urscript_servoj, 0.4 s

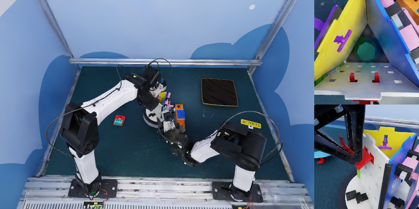R joints 62 107 32 63 36 7, 297 17 118, 90 40 -17, 40 -92 -1, 30. L joints -34 107 91 -54 1 9, 356 65 149, 28 -20 -94, -68 -73 -4, 9. Camera -123 27 847, 57 2 -82, 2 -100 0
servoj([1.0856, 1.8718, 0.5612, 1.1073, 0.6220, 0.1290]) # right
rq_move(174) # right
servoj([-0.5916, 1.8596, 1.5858, -0.9508, 0.0128, 0.1616]) # left
rq_move(231) # left

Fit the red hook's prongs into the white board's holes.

rq_move(173) # right
servoj([-0.5744, 1.7906, 1.4632, -0.8139, 0.0437, 0.1745]) # left
rq_move(255) # left
